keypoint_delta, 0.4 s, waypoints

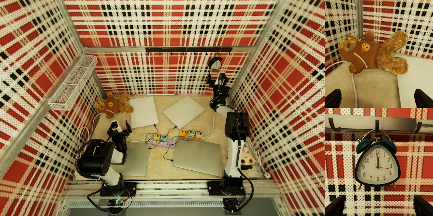R 387 581 788, 5 -36 93, 100 -3 -7, 92. L -289 753 477, -30 5 95, 95 -7 31, 93. Camera 890, 0 77 63, 100 0 0

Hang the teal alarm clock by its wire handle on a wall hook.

R497484463496504502505504502 L500500500
